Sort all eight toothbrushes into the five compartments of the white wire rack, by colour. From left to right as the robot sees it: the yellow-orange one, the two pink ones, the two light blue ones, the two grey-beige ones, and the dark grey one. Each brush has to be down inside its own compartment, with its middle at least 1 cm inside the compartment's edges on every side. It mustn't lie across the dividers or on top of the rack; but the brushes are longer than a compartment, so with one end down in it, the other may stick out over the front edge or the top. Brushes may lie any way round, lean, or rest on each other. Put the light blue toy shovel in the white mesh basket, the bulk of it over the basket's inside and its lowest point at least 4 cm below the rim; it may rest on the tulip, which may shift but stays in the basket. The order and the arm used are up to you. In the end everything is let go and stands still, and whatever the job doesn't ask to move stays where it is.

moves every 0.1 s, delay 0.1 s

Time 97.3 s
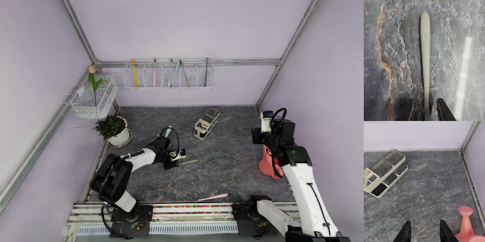C551 R591650357502559581600500498035 L494716342554584511521500402030

L496517496498498501495
L496513496498498501492
L497509497499498501492
L497507497499498500492
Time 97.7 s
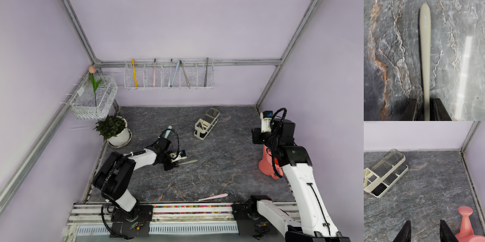C551 R591650357502559581600500498035 L494720342553584510521499402021

L497506497500498500492
L497507497499498501492
L496507496499498501494
L497505497499499501495
